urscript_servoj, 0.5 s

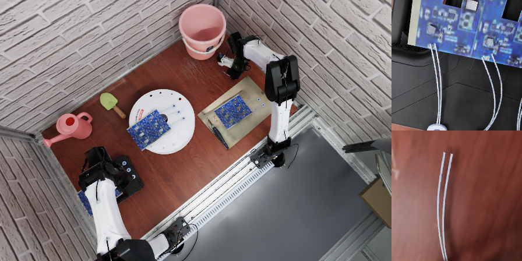R joints -17 128 98 -61 0 -32, 401 -431 16, -3 1 -100, 25 -97 -1, 16. L joints -6 101 80 -70 -5 -108, 314 284 110, -1 8 -100, 98 20 0, 36. Camera 145 41 918, 17 -14 -98, -63 -78 0
servoj([-0.2978, 2.2287, 1.7022, -1.0573, -0.0076, -0.5645]) # right
rq_move(209) # right
servoj([-0.1058, 1.7559, 1.3891, -1.2178, -0.0801, -1.8822]) # left
rq_move(152) # left

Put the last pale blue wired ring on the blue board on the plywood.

servoj([-0.2953, 2.2057, 1.7433, -1.0956, -0.0039, -0.5616]) # right
rq_move(222) # right
rq_move(153) # left
